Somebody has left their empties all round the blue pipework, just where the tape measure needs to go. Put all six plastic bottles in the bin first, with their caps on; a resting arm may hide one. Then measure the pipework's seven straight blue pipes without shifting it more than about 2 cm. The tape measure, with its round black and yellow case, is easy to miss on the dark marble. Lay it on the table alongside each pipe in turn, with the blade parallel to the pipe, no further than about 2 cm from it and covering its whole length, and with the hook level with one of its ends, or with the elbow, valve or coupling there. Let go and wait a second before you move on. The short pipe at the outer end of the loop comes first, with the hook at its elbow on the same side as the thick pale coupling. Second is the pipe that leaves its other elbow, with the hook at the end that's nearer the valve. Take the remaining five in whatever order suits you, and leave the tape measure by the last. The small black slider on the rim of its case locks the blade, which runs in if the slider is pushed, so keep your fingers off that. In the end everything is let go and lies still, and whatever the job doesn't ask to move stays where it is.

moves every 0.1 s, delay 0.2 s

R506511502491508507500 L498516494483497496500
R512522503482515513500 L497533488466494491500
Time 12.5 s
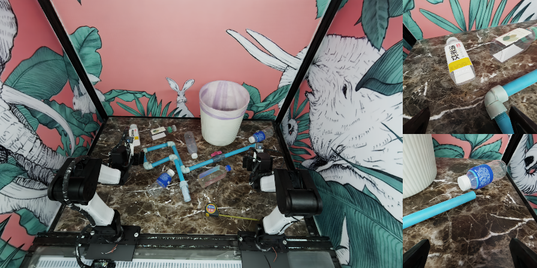C549 R575700386518547587598488486093 L413699393493545589599517499093

R517517517480522518500 L494522498461491488500
R521510526480526519500 L492506508462488487500
R524506529481529519500 L491502509461486487500
R525507527481531518500 L492509503458485486500
R524509522480533517500 L493513496455485486500
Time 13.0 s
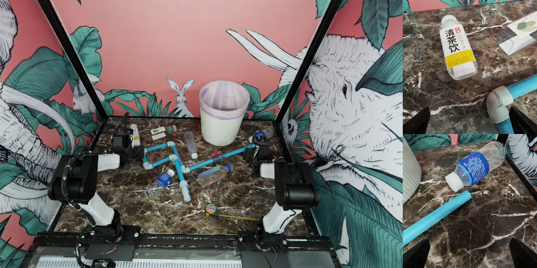C549 R581701399525566571593504464093 L410699402491575565600507506093

R524511520479534516500 L493511492455484487500
R525509518478534513500 L493504500459484489500
R526508516478535511500 L493499505463484490500
R525505519480533509500 L494498511473487492500
R524503521483532507500 L494498513480489494500
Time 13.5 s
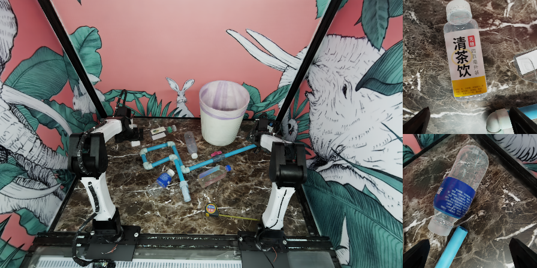C549 R588700415532581550574511434093 L407698414492594532598501520093

R521500524489526505500 L497501498485492495500
R518498525494522504500 L499502489488495496500
R513501508495515502500 L500504480490496497500
R509503494494509500500 L500502484493497498500
R507505482492506499500 L500501490495498498500
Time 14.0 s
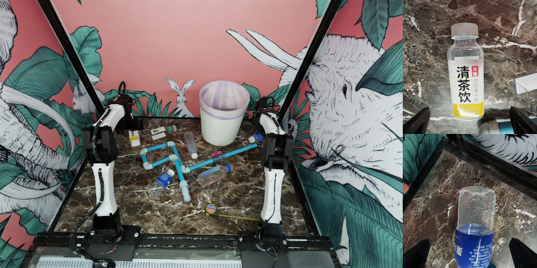C549 R594698434536585537552515416093 L406697420494598519596501527093

R507502487494504498500 L499501491496498498500
R507500491496503498500 L499500493497498499500
R507499494498503498500 L499500497
R506500496498502498500
R505500497
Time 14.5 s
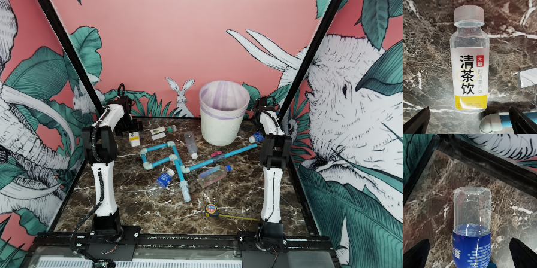C549 R595699430537588531548510413093 L406698418495599515596501530093

R503500499
hold
hold
hold
hold
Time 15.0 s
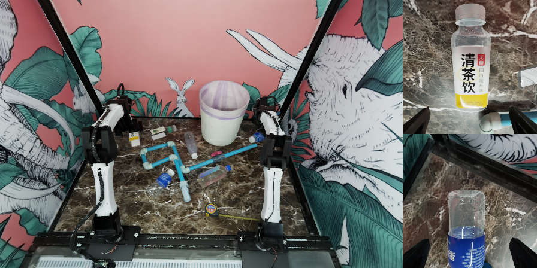C549 R596699430539587529547508412093 L406697418495599515595501530093

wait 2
R500511506502500500500 L500512507502501500500
R501522512504500500500 L499524513504501500500
R501534512 L499537510
R500545508500500500500 L499547502499501500500
R500542504 L500543496497501500500
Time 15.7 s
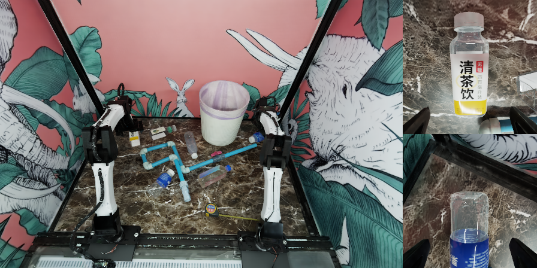C549 R596704432539587531547510412093 L405703420494598518595500530093

R500533503499500500500 L499535497497501500500
R500519501 L499521497
R500508502 L499511498
R500504501 L499507497
R500504500 L500507496
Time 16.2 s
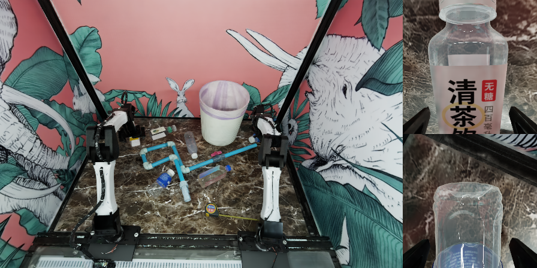C549 R596713433539587529547508412093 L405712420495599516595501530093

R500505499 L499507495
R500504498 L500507495
R500503499 L500506495
L500504496
R500498501 L499502498
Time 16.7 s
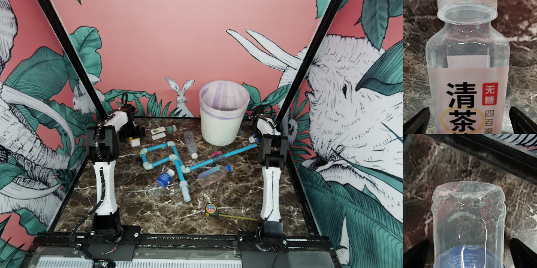C549 R596715432539587529547508412093 L405713420495599515595501530093

R500498501
R500498501
R500498501
R500498501
R500498501
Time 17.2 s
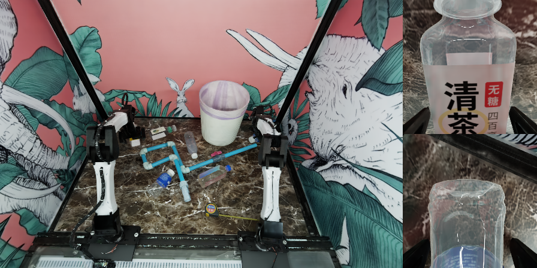C549 R596715432539587529547508412093 L405714419495599514596501529093

hold
hold
hold
R500499499499500500460 L500500500500500500460
R500499499499500500460 L500500500500500500460
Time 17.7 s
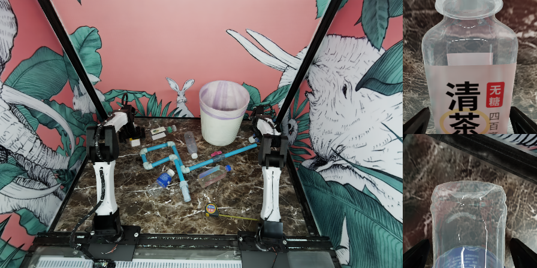C549 R596715433539587530547509412093 L405714419495599514596501529093

R500499499499500500462 L500500500500500500461
R500499499500500500478 L500500500500500500482
R500499499500500500479 L501500500500500500485
R500499499500500500479 L500500500500500500486
R500499499500500500479 L500500500500500500486
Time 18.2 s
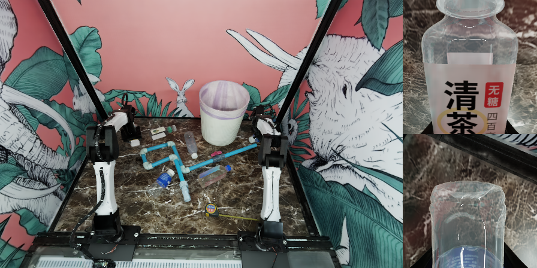C549 R596715433539587530547509412058 L405714419495599514596501529051

L501500500500500500486
R494481492497499503490 L504480491497501498490
R488464484495498505490 L507460482494502496490
R485434486500497510490 L518434485499507493490
R484405495510496514490 L528411493507513490490
R482384501520495516490 L544404490513521487490
R480378500524493517490 L557406483516528484490
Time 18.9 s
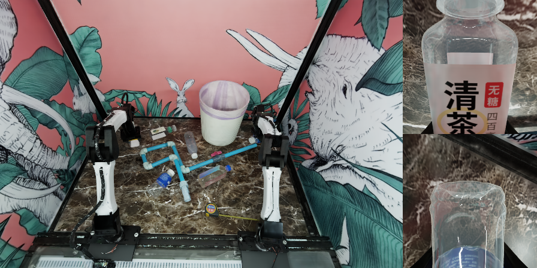C549 R593702429532591528548510413058 L409703415502599510597496523051

R476386496525491517490 L569421472515534483490
R471400493523489518490 L575438464513537481490
R468411493522487517490 L575450462513539481490
R468414494523486516490 L574452463514539481490
R468410498526486513490 L574450465517540480490
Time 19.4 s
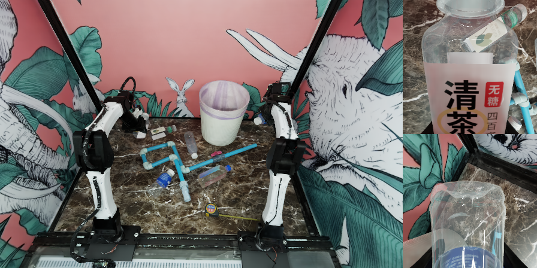C549 R588663427516582554549541423058 L429680405525595519597478487050

R469400503530487510490 L574446466520541479490
R463393513535487506490 L573446465521541478490
R457387522541487503490 L572446465522541477490
R443403529540485498490 L572447465523541476490
R427419534538482493490 L572447464523541475490
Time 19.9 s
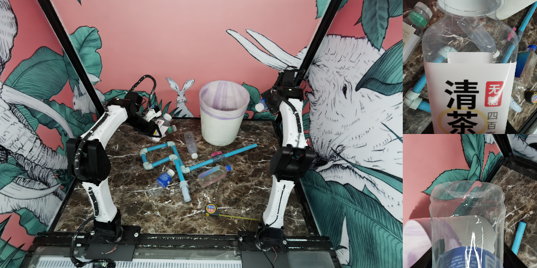C549 R579632429502562579553566447058 L456665390555582513569464437050

R419448539531478483490 L571446462523541474490
R420471541527477475490 L570445461524541473490
R431499540520476465490 L568443461524540471490
R441522537514476459490 L567440460524540470490
R449529532512476456490 L566438462524539469490
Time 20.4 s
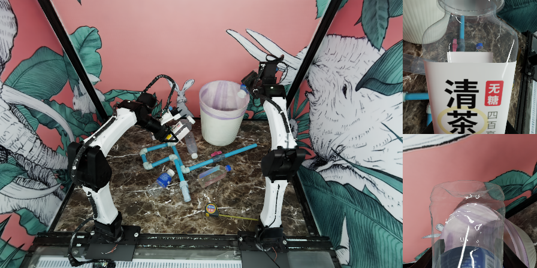C549 R549625441488543589578559482058 L481655376576564495522467408050

R453526527514475455490 L565439464523538468490
R459524521514475460490 L558451469519533471490
R464526516512476464490 L551461473515529475490
R473526513509481472490 L539467479512522479490
R478526511507484479490 L531468483510518482490
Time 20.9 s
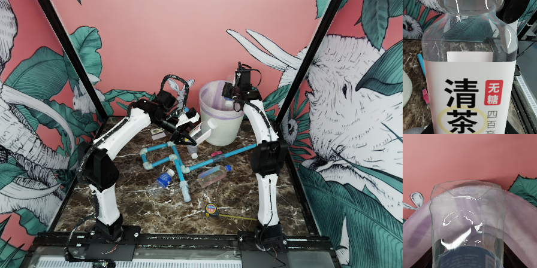C549 R535641447484548586598519508058 L501643365585546475479486403050

R484515510507489488528 L518473487507512486490
R487503509507493494528 L510476491504508489490
R488493509508495498522 L505480492502506491490
R488491508507496500500 L505481492501505492490
R488493507506496500500 L504482493501504493490
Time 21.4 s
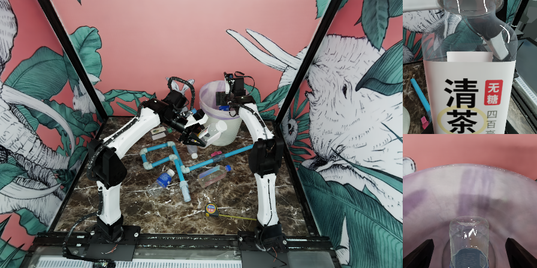C549 R533649448483551584598501519084 L507639362586540468467495406050

R488493507506496501500 L504482493501504493490
R490494507505497501500 L504484493501504494490
R493496505504498501500 L503488494501503495490
R496496503503499501500 L502494496500502497490
R498495501
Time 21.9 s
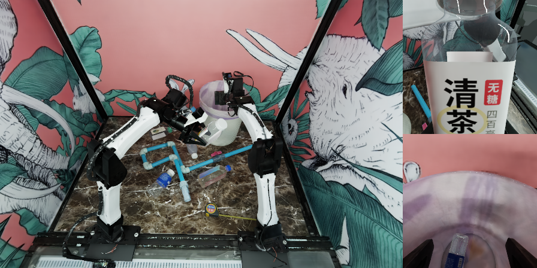C549 R531649450482548586598500521085 L508635361587535465464498407050

R499496500
hold
hold
hold
hold
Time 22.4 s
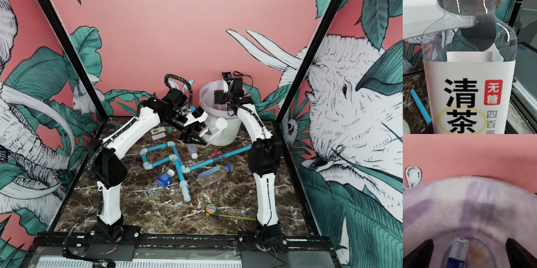C549 R530647450481546587598500521085 L509634361587534465463499407050

L499502500
L499502500
L499502500
L499502500
hold
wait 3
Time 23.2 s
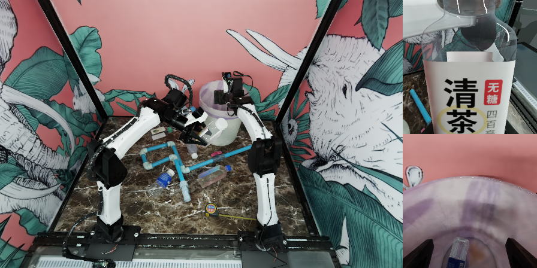C549 R530648450481546587598500521085 L509635361587534465463498407050

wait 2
R492475489500492505500
R484451478500484510500
R485427458507479515500
R490411442515478519500
R500427422518478521500
R506432416523479523500
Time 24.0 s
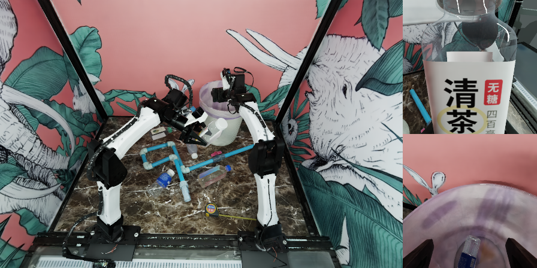C549 R524638440462545581592510537085 L509635361587534465463498407050

R506448414526477524500
R504459416528476523500
R503471417527475521500
R503476415527474518500
R503478413526474514500
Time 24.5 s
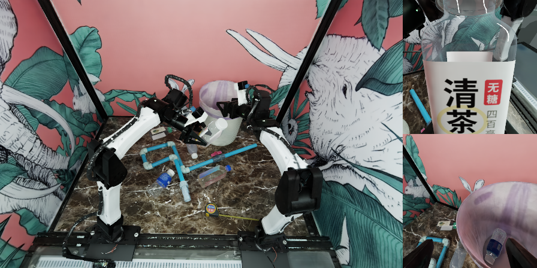C549 R528629401433512573573524564085 L509635361587534465463498407050

R503480411526474510500
R503484416524477506505
R502490421521480503505
R490491438517485502505
R479492452513489501500
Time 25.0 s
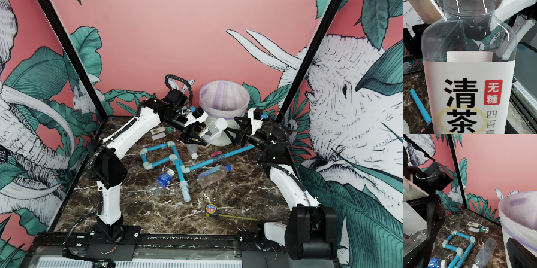C549 R530628371417489554553514584089 L509635361587534465463498407050

R462490477508491501500
R450492496503493500500
R456494513500498499500
R468491521500503499500
R482492521500506499500
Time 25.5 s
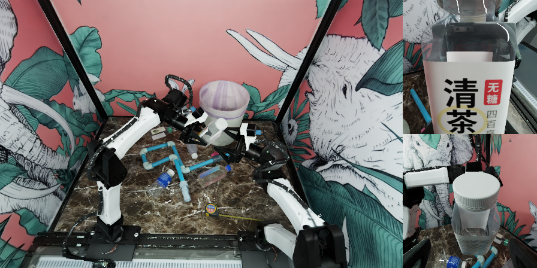C549 R512625356407483532532503595091 L509635361587535465463498407050

R487492518501506499500
R493494515500506499500
R497496514499506500500
R501497513499506500460
R501497512499505500460
